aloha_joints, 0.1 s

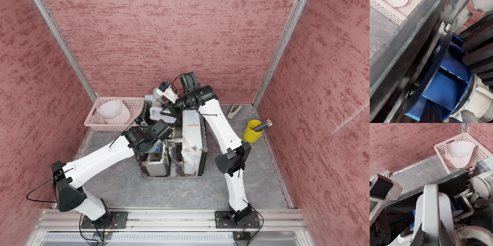R joints 28 121 143 -71 -43 -21, 378 32 334, 11 82 -57, 93 -29 -25, 15. L joints -51 92 89 -62 -35 -78, 305 80 231, 66 10 -75, 46 -84 29, 0. Camera -121 -68 885, 62 0 -79, 0 -100 0
[-0.893, 1.602, 1.554, -1.084, -0.612, -1.360, 0.00, 0.494, 2.111, 2.495, -1.233, -0.746, -0.359, 0.17]

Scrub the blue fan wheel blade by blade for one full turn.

[-0.899, 1.576, 1.545, -1.088, -0.605, -1.358, 0.00, 0.499, 2.104, 2.479, -1.219, -0.731, -0.355, 0.00]
